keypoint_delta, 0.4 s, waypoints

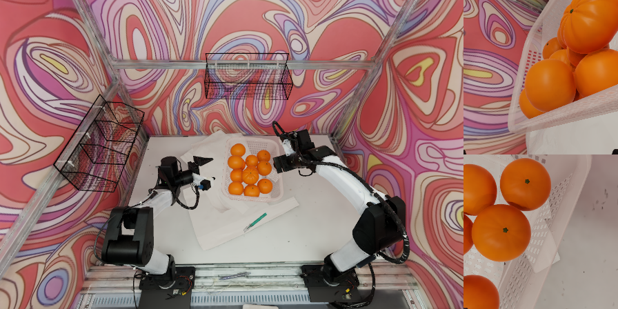R 231 693 525, -15 83 54, 95 -4 32, 91. L -90 699 491, 84 22 50, 5 89 -46, 88. Camera 881, 0 77 63, 100 0 0

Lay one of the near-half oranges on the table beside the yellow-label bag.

R507479506493485513485495507 L527449515477544431465622525
